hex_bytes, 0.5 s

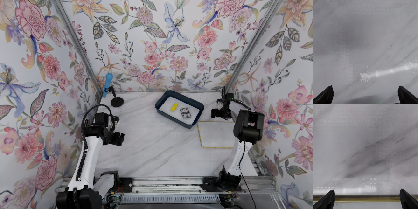R 468 850 577, 2 97 25, 100 -1 -4, 90. L -250 723 341, 8 94 33, 97 0 -22, 92. Camera 886, -1 77 64, 100 1 0

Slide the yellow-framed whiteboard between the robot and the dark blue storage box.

7D47FF88580080080008A800800800800800800048
